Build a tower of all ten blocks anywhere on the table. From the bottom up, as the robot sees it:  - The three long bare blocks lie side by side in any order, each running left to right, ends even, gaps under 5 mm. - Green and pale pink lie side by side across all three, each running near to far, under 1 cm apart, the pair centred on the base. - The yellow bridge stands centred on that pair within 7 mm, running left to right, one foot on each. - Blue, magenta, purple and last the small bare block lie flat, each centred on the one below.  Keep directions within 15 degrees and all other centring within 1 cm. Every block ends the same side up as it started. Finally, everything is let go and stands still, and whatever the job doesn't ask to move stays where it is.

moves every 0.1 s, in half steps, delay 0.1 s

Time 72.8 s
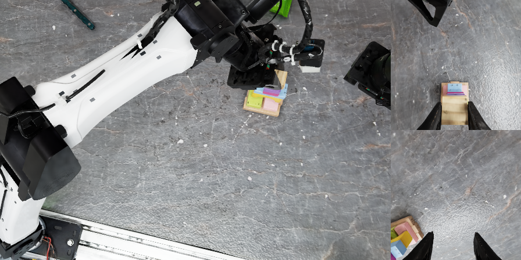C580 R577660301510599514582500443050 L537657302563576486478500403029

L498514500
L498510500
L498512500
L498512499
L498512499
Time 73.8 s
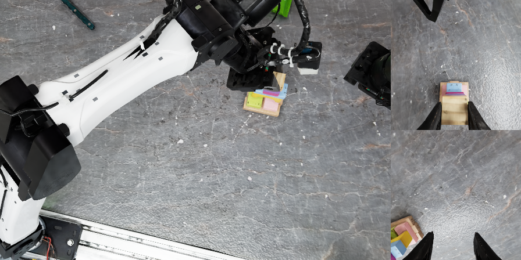C580 R577660301510599514582500443050 L537659302563576486478499402029

L498504500
L498506500
L498504500502498500522
L500500502502498500522
L500494502502500500520
L502488501
L500488502
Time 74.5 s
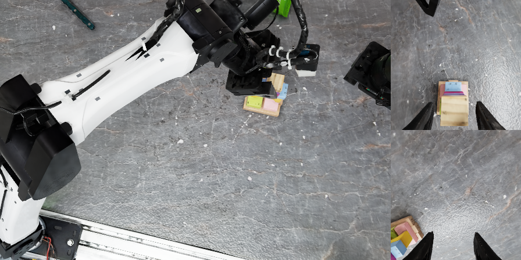C580 R577660301510599514582500443050 L537661302562577485479498402049

L501488504
L500454502
L500418502
L473404506
L441420510
L399462509494502508500
L377470517495502505500
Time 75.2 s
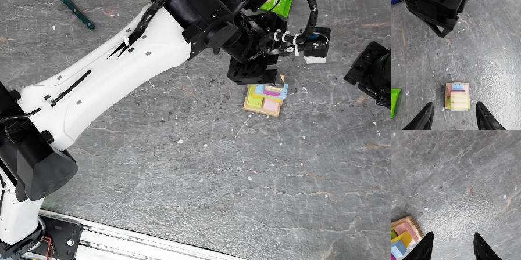C580 R577660301510599514582500443050 L535648304564576488479502402049

L390474512
L416480501498506499500
L458488489497510497500
L483496479495510497500
L491498480493508497500
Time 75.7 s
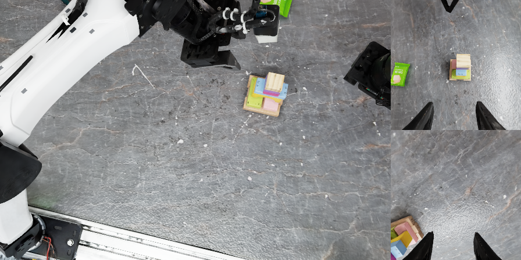C580 R577660301510599514582500443050 L518645309562578490481503402049

L492498481493506497500
L494494483493506497500
L494494485493506497500
L495494487495504497500
L496494491
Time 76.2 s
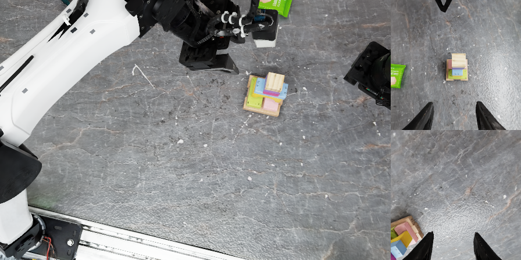C580 R577660301510599514582500443050 L518645308562578487478501402049

L497494495
L500494498
hold
hold
hold
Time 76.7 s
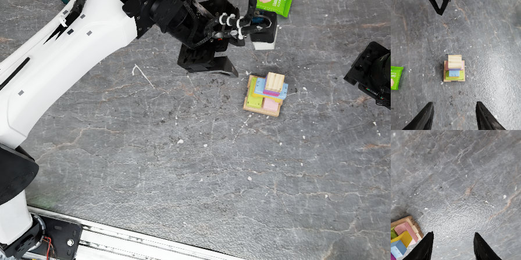C580 R577660301510599514582500443050 L517644306563577485477500403050

hold
hold
hold
hold
hold
